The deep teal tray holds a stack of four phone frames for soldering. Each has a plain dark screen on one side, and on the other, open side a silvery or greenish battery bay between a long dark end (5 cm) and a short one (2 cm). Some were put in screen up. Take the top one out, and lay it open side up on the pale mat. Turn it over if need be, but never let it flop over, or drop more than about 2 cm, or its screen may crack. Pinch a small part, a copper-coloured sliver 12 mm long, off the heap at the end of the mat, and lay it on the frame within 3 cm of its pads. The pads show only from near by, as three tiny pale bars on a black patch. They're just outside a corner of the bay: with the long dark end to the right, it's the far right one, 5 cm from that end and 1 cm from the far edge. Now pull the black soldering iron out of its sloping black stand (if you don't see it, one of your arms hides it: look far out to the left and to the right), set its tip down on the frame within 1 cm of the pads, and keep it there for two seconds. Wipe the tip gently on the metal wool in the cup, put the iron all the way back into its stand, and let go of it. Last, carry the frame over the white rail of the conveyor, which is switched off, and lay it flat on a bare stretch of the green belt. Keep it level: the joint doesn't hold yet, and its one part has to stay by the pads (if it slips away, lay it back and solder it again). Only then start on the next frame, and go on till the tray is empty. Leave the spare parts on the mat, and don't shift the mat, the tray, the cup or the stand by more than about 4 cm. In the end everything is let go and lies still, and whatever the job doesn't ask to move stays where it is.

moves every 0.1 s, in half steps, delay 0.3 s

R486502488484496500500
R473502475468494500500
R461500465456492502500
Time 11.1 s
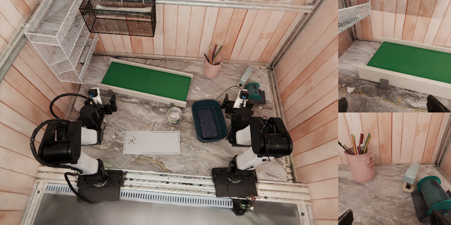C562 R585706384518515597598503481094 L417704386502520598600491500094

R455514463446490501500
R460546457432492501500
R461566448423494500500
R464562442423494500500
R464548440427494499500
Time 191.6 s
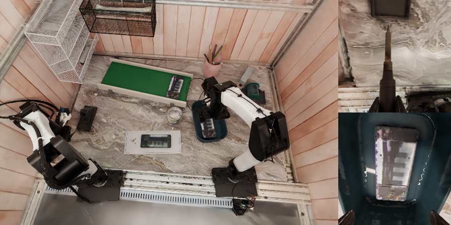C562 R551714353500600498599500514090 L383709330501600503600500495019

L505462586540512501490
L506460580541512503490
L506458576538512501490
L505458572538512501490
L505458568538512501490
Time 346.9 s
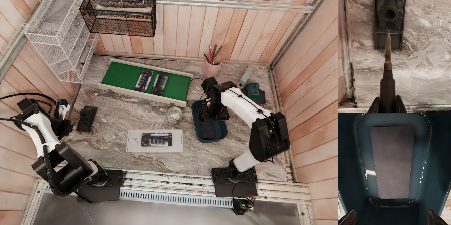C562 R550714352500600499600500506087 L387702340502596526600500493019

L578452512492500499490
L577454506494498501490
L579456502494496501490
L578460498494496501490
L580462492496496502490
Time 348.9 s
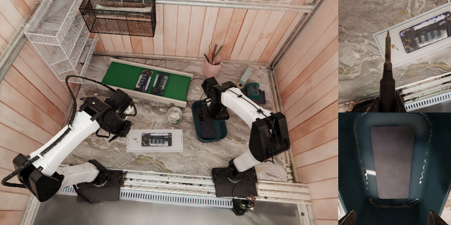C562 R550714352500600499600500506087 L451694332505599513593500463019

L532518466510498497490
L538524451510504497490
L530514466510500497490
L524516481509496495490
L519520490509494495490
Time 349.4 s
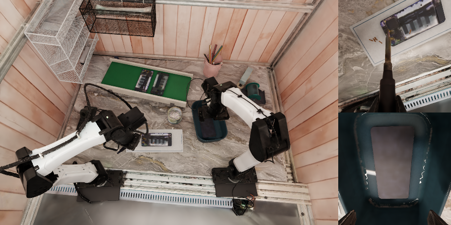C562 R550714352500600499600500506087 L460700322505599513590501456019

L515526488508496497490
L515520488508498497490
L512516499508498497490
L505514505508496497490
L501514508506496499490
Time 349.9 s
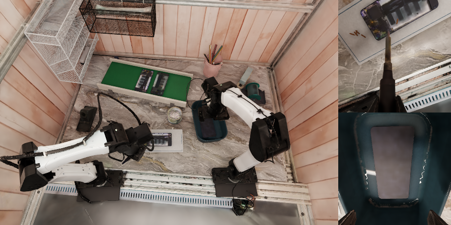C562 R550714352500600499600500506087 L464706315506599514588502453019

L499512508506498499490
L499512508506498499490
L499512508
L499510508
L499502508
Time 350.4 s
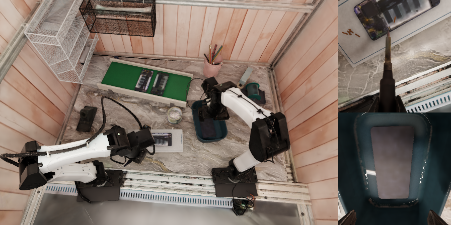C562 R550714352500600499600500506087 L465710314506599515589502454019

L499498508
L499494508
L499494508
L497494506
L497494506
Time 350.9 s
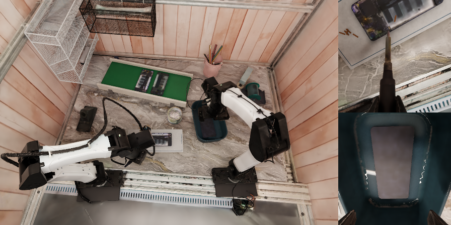C562 R550714352500600499600500506087 L465713314506599515589501454019

L497496506
L499496504
L498496502
L500496500
hold
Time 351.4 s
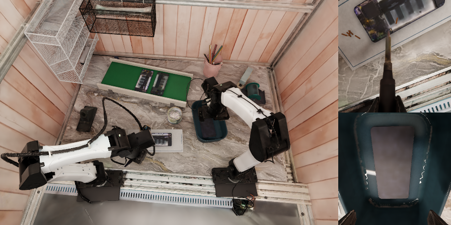C562 R550714352500600499600500506087 L465712315506598517589503454019

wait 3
L506508501
L515516504
L515524504
L513532504
L506526503
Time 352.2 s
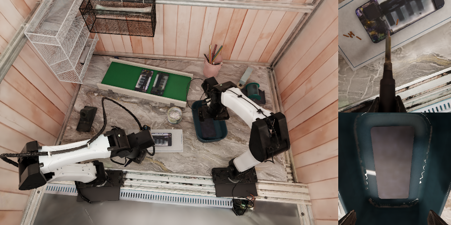C562 R550714352500600499600500506087 L465712315506598518589503455019

L504524501
L504524501
L500526500
L498524496
L497520492
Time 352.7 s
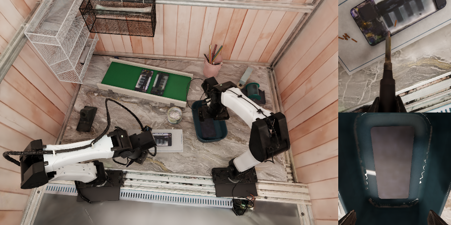C562 R550714352500600499600500506087 L466715315506598518589503454019

L497518490
L499514494
L500512496
L500510496
L500510496
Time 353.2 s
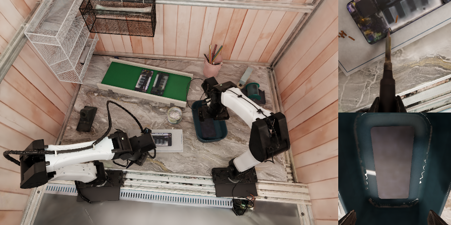C562 R550714352500600499600500506087 L465718314506598518589503454019

L500510496
L500510496
L500510496
L500510496
L498508496
L497508494
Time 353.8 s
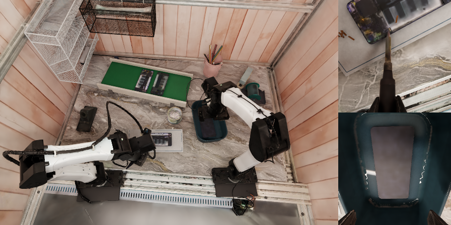C562 R550714352500600499600500506087 L465718314507598519589503455019

L495506495497500504490
L495506495
L495506495
L495504495
L496502497
L496502497
L498502496
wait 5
L498504496
L498506496
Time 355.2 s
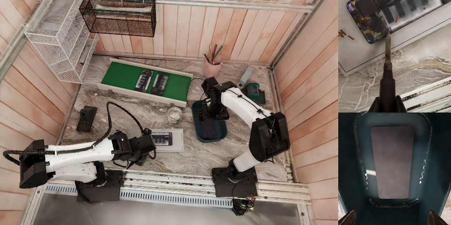C562 R550714352500600499600500506087 L466719315507598520589503455019

L498506496
L498506496
L496506497
L495506495
L495506495
L496506497
L496506497
L498506496
L496506497
L498504496
L496504497
L496504497
L498504496
L498504496
L496504497
L498504496
L498504496
L498504496
L498504496
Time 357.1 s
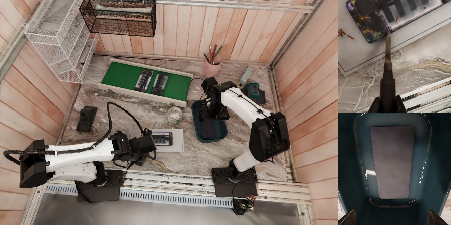C562 R550714352500600499600500506087 L466719314507598520589503455019

L498504496
L498504496
L498504496
L498504496
L498504496
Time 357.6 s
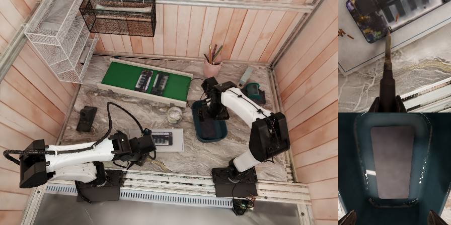C562 R550714352500600499600500506087 L466719314507598520589503455019

L498504496
L498504496
L498504496
L498504496
L498502496
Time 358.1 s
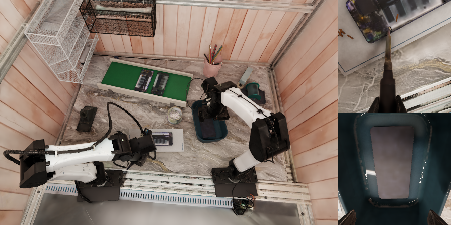C562 R550714352500600499600500506087 L466719314507598520589503455019

L498502496
L498502498
hold
hold
hold
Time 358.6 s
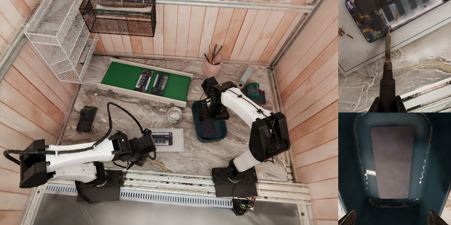C562 R550714352500600499600500506087 L466719314507598520589503455019

L508478501499504494490
L519456504502506488490
L526430515499512490490
L535404526499516492490
L549406556501516494490
L554426576502516500490
L548450581502514504490
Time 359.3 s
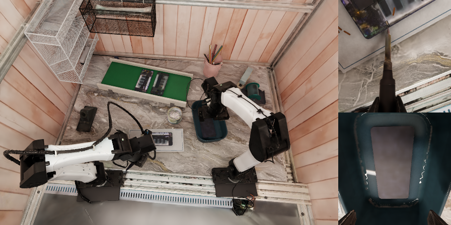C562 R550714352500600499600500506087 L466717313507599515588501453019

L551454582502516504490
L553448584504518501490
L555446586504516500490
L553448588506516499490
L549450587504518501490
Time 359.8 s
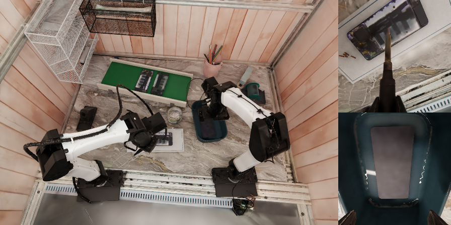C562 R550714352500600499600500506087 L476709325504600508585501448019

L547450585504518501490
L549450585504516501490
L547450583504516501490
L542452577504516503490
L528458563506512501490
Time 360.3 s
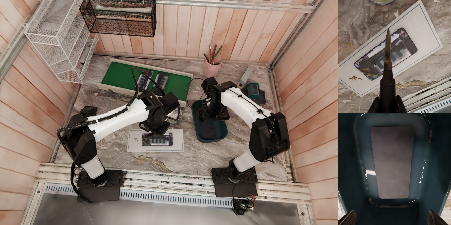C562 R550714352500600499600500506087 L487705340501600503581501441019

L518472550506510501490
L511482541506508501490
L515486542508508499490
L516486544510506499490
L511480537512504497490
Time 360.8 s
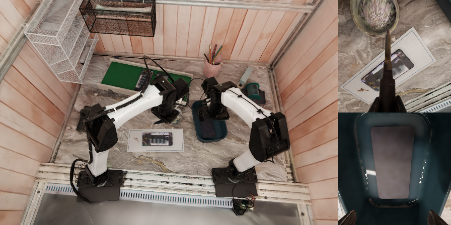C562 R550714352500600499600500506087 L496703350499600500577501436019

L506480531512502497490
L501484524512502497490
L499488524512502497490
L499494522512502497490
L499498522512500497490
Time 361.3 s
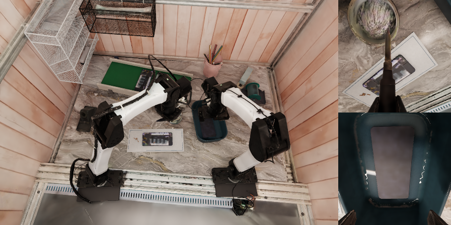C562 R550714352500600499600500506087 L498705353498600499575501434019

L501494526514500496490
L505484528513500494490
L505478528513500494490
L505478528513500494490
L505478528513500494490
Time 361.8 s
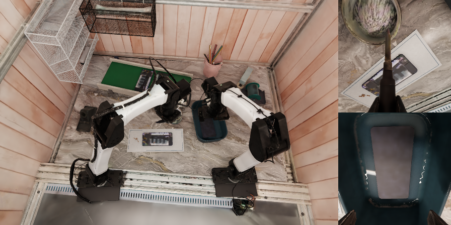C562 R550714352500600499600500506087 L497708352496600497575501434019

L503478528513500494490
L503478526513500494490
L505478522511500495490
L504478516510502497490
L503482510508502497490
L500488504
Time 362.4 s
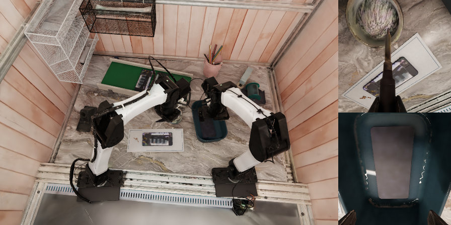C562 R550714352500600499600500506087 L497708354497600499575501434019

L498492498
L498492498
L498494496
hold
L500502496
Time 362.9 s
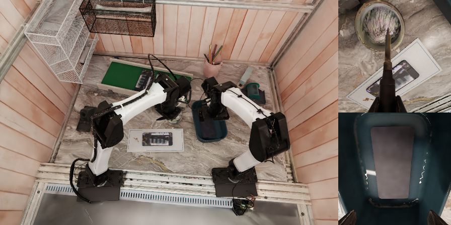C562 R550714352500600499600500506087 L498706356499600503575503434019

L500506496
L500506496
L500506496
L498506496
L500506496
L500504498
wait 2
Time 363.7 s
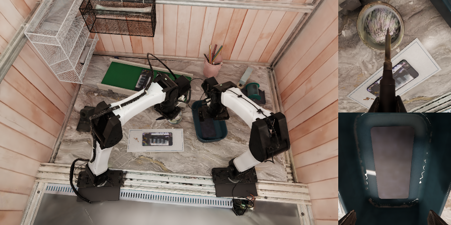C562 R550714352500600499600500506087 L498705356499600503575503434019

L502512502
L504522501
L499526504
L495526505
L491520509
L490512513
L486512516
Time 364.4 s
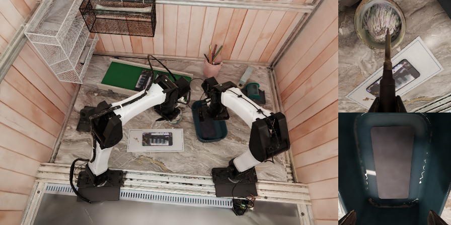C562 R550714352500600499600500506087 L497707355498600502575503434019

L482512518
L480514519
L480516517
L485516512502494504490
L489518507502494504490
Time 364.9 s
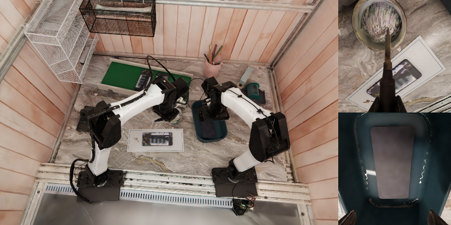C562 R550714352500600499600500506087 L496708355500600502573501432019

L492518503501494506490
L494520499501494506490
L494518499501494506490
L494518499501494506490
L492518501501494506490
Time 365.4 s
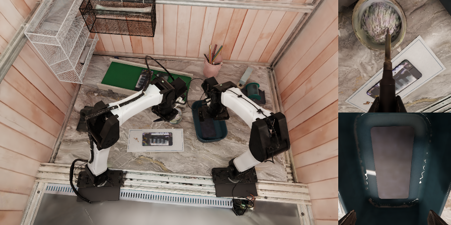C562 R550714352500600499600500506087 L496709355502600502573500432019

L492518503499494506490
L492518503499494508490
L492518503499494508490
L494518503499496506490
L494516503501498506490
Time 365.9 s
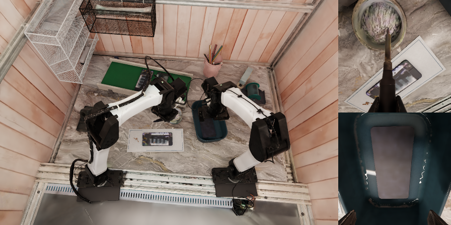C562 R550714352500600499600500506087 L496709355502600503574500432019

L494516503499498506490
L492516503499498506490
L492516503
L494516503
L494516503
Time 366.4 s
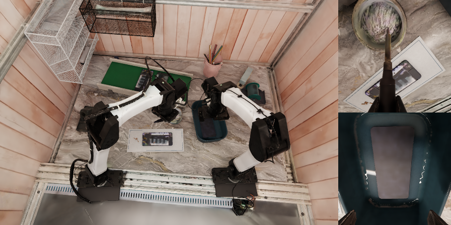C562 R550714352500600499600500506087 L496709355502600503574501433019

L492514503
L492514503
L492514503
L495486505502500502490
L497458506506500497490
L504424516509498493490
L509392521513498488490
L483398508512496486490
L448424488506494487490
L418448470501490492490
L413448469504490487490
L422446474508492483490
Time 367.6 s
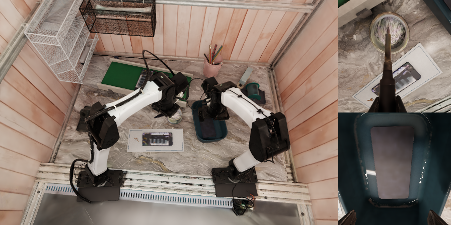C562 R550714352500600499600500506087 L495701358501600509576505436019

L428454475510492481490
L454458486510496481490
L456462485510498483490
L454464486512498482490
L437468480512498482490
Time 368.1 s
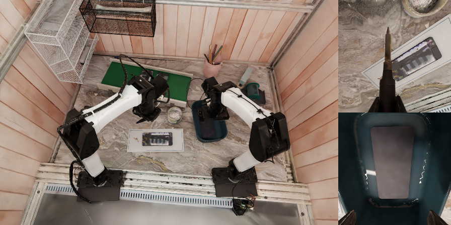C562 R550714352500600499600500506087 L474700352496600506582506444019

L452462486512500482490
L454462486512502482490
L452468486512502482490
L435476478510500485490
L456470483510504483490
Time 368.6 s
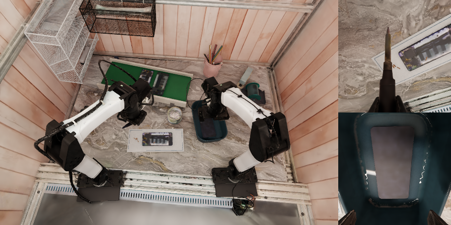C562 R550714352500600499600500506087 L460700348497600508587507451019

L458470485512506482490
L453474482510506485490
L436478476510504485490
L462474483510506485490
L462474483512508484490
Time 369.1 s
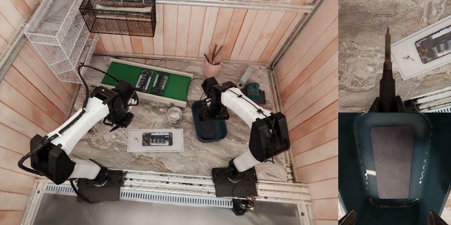C562 R550714352500600499600500506087 L446700345497599510590507457019

L455478481510506485490
L437482478512502484490
L462476485512506484490
L468478484512510484490
L462480485512508484490
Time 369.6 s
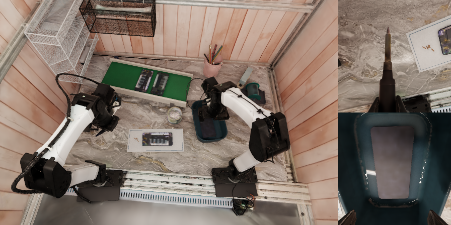C562 R550714352500600499600500506087 L431701342496599511593507465019

L443484481514502484490
L466480488516508486490
L468480490516510486490
L465480492519510488490
L444482489519502488490
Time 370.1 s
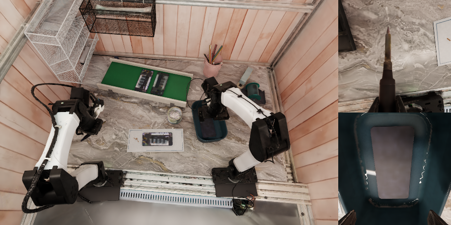C562 R550714352500600499600500506087 L415702338496599511597506475019

L465480496519508490490
L466480500521512491490
L460482503523510491490
L442484501523504491490
L457482509523508493490
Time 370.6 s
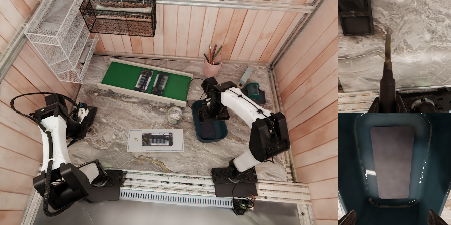C562 R550714352500600499600500506087 L402702333498599511599504483019

L454482522524508497490
L452478532526506499490
L442478536528500500490
L457470540529504504490
L479470555529510506490
